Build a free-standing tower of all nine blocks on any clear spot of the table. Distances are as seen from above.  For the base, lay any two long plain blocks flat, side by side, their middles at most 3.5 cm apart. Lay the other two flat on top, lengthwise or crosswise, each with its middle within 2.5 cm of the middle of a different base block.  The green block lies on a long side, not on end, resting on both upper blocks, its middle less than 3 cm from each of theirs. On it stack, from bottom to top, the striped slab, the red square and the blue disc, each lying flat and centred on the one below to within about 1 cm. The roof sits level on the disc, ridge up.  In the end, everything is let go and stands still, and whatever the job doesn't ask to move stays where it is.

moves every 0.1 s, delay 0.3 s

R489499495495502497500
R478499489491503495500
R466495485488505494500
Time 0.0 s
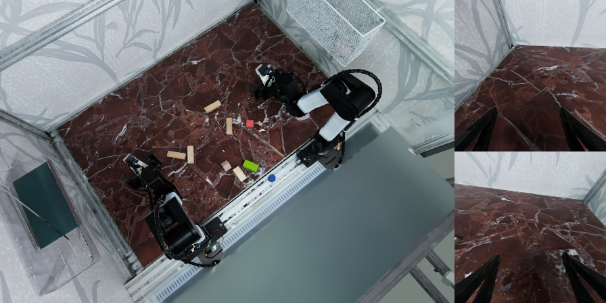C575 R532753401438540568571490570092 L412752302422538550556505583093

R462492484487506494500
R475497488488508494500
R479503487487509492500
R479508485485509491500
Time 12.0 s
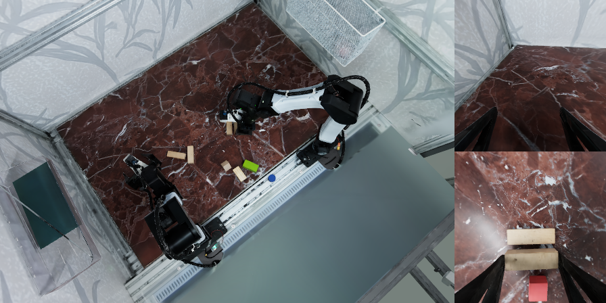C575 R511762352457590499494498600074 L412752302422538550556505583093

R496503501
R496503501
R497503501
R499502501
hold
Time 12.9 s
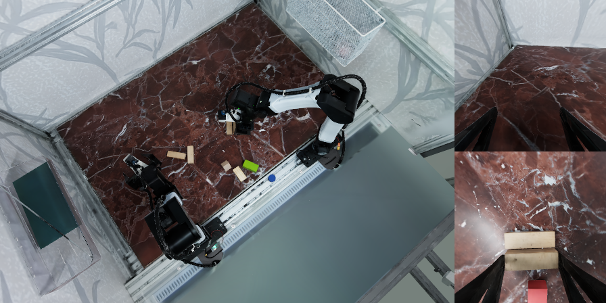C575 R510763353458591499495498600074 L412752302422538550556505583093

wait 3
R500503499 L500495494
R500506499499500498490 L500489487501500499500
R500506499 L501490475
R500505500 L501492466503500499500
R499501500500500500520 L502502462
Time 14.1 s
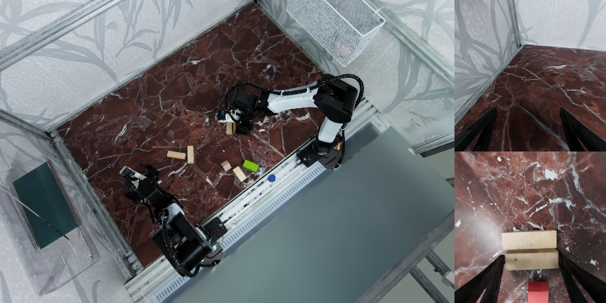C575 R510765353460592499496499600084 L411750289421538548552502585093

R499482500501500505500 L504498495502505501500
R499474500502500508500 L503495500502504502500
R499467500503500510500 L501492502502503503500
R488469493502501509500 L500492502502503504500
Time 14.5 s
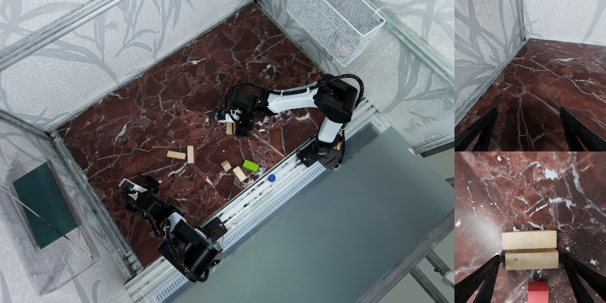C575 R511765353460592499496499600092 L413753281423541548553499585093

R479477485500502506500 L499492502502502503500
R480486485500502502500 L499492501502502503500
R472490485499503502500 L499492502502501503500
R470495486499505501500 L499492502501501503500
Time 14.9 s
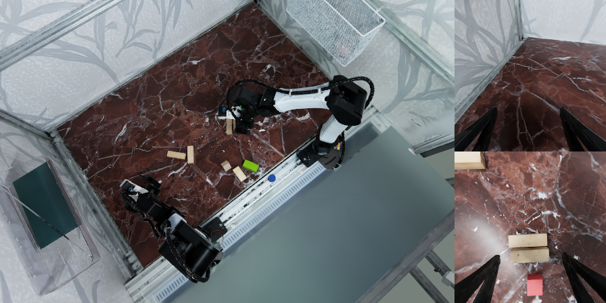C575 R508756352452588501496496600092 L413754281424541550554498584093

R467497485499505501500 L499494501501501503500
R464497482500505502461 L499496501
R462496483500505503461
R463497484500505503478
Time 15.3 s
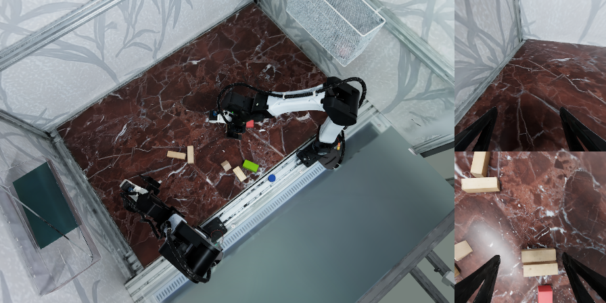C575 R499753346450587501497497600092 L413752281424539551555498583093

R463498484499505502500
R462498483499506502500 L500502499
R463498484500506502500 L500502499
R463499483500505503500 L500502499
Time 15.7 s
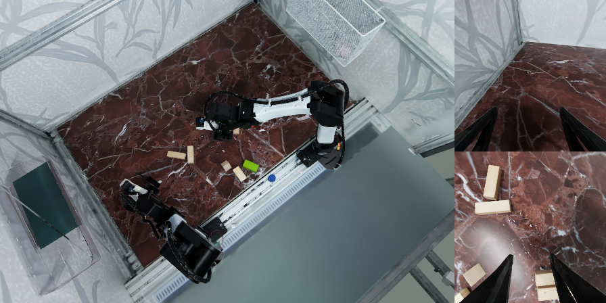C575 R488753340449586502499497600053 L413751281423538552556499583093

R464501483500505502500 L500502500
R465502484500505502500 L501502500
R464503484500505502500
R464503483500505502500
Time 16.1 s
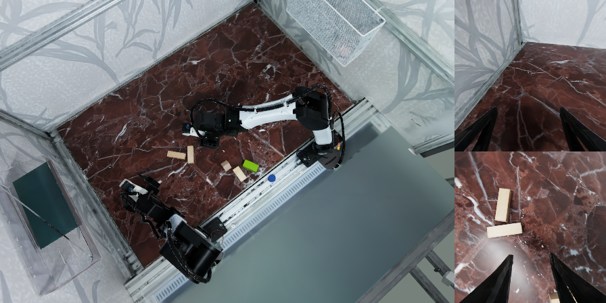C575 R474753332447585503502498600053 L413751281423538552556499583093

R465504484500505502500
R469505486500505502500
R475506489500505501500
R480505492500505501500
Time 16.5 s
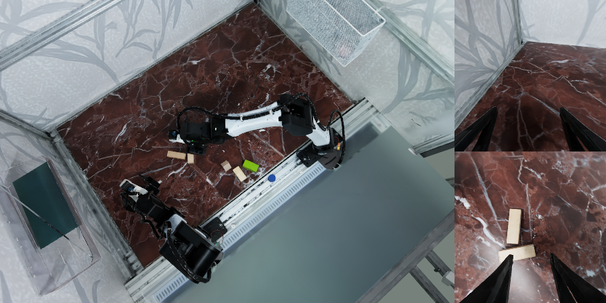C575 R462754325445583504506499600053 L413751281423538552556499583093

R484504494500504501500
R490503497501503501500
R492503497
R492503498501503502500
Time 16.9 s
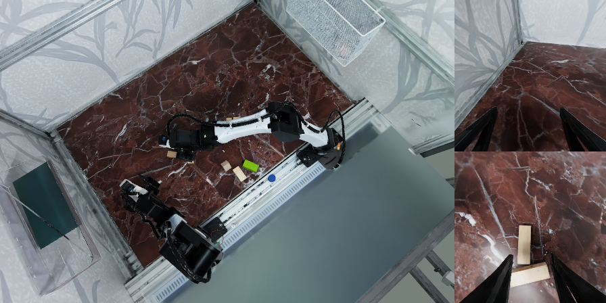C575 R454756321444583506509499600053 L413751281423538552556499583093

R490504497500503502500
R490504497500503502500
R490503497500502503500
R492503498501502503500
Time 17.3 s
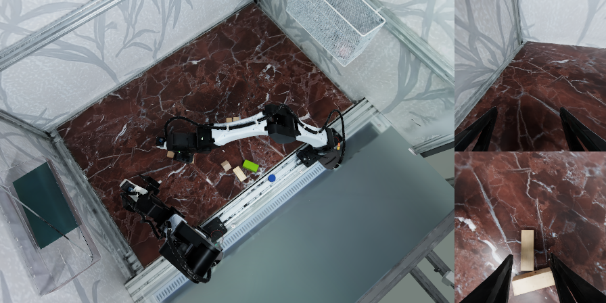C575 R452757320444583507511499599053 L413751281423538552556499583093

R493504499501502503500
R493503499501502503500
R493501499501501503500
R493498500500501503500
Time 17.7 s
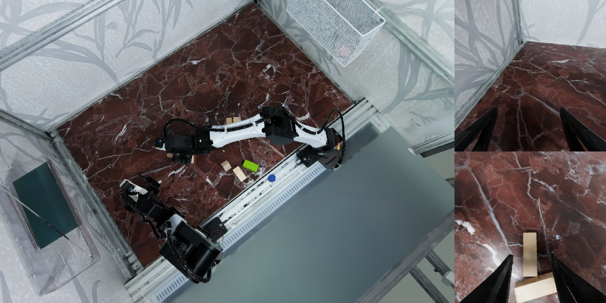C575 R450759319444583507513500599053 L413751281423538552556499583093

R492497500500501504500
R492496500500500504500
R493497500500500504500
R494497500501500503500
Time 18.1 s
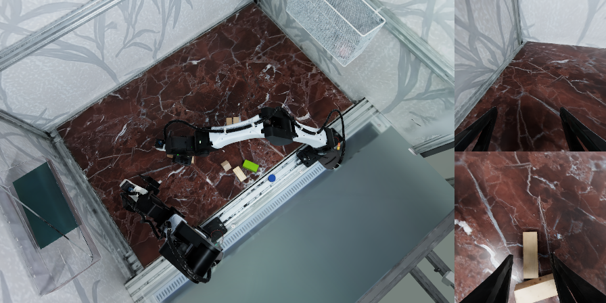C575 R450760318445583508514499599053 L413751281423538552556499583093

R496499500
R498500500
hold
hold
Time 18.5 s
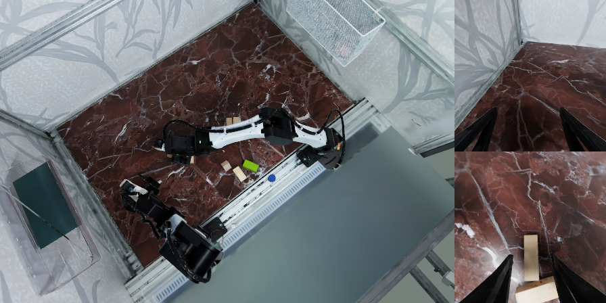C575 R449760318443582508514500599053 L413751281423538552556499583093

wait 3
R500503500500500498500
R501506500
R503509499500500496500
R506513500500500495500
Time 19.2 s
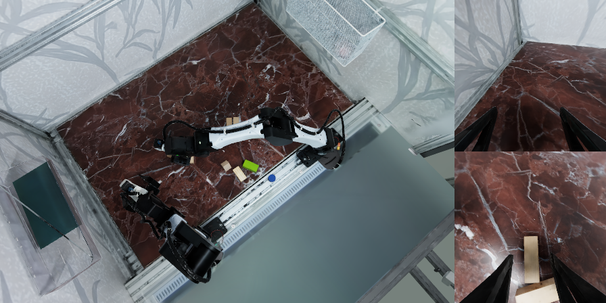C575 R449760318442581509514499599053 L413751281423538552556499583093

R506514500500500495500
R506514500500500496500
R506511500500500497500
R506508500
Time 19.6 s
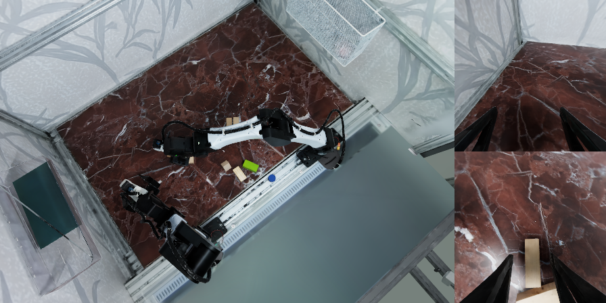C575 R447761318442581509514499599053 L413751281423538552556499583093

R505507500
R505507500
R505507500
R505507500
R505507500
R505506500
R504504500
R502502500
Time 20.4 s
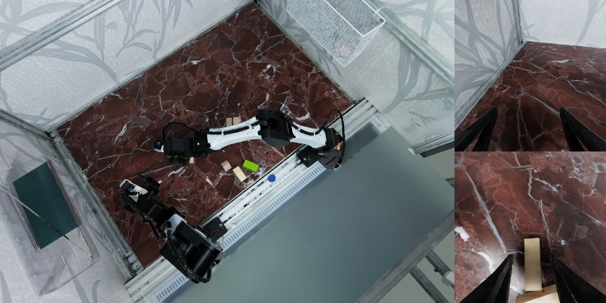C575 R448763318443582509514499599053 L413751281423538552556499583093

hold
hold
hold
R500499500500500500460
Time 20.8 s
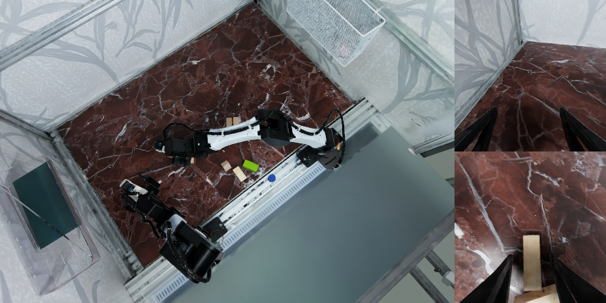C575 R449764318445583509514498599053 L413751281423538552556499583093

R500499500500500500460
R500499500500500500478
R500499500500500500490
R500490499500500501490
R500481499500500503490
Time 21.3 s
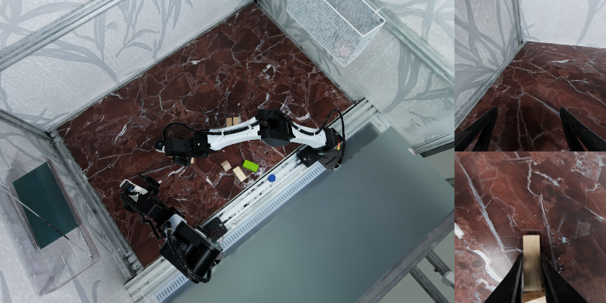C575 R449764318445583509514498599023 L413751281423538552556499583093

R505466502500508503490
R510451506500517502490
R524442516499524502490
R532433524500528504490
R539439531500528505490
R543454533501527504490
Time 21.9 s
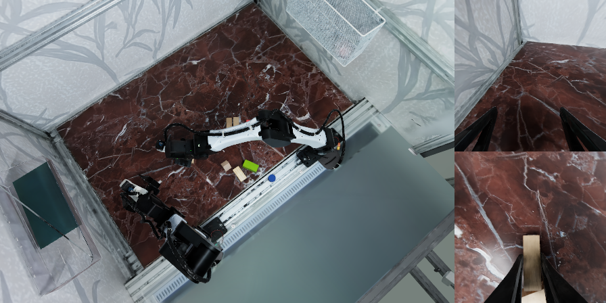C575 R452763318448584513521498598023 L413751281423538552556499583093

R539472531501524502490
R540484530501523501490
R540487532501523501490
R539485532501522502490
